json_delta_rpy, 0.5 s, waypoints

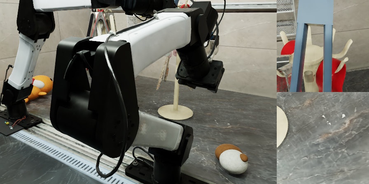R 195 -320 184, 70 -6 -71, -8 -100 0, 56. L 285 -177 390, 97 -21 -9, -21 -98 -1, 5. Camera -374 -458 372, 80 49 -34, 53 -85 0

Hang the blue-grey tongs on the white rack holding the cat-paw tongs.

{"right": {"position": {"x": 0.3, "y": -0.1, "z": 0.2}, "rotation": {"roll": 0.1, "pitch": 0.0, "yaw": -0.1}, "grip": 0.59}, "left": {"position": {"x": 14.9, "y": 4.9, "z": -7.9}, "rotation": {"roll": 0.5, "pitch": -0.1, "yaw": -0.3}, "grip": 0.00}}
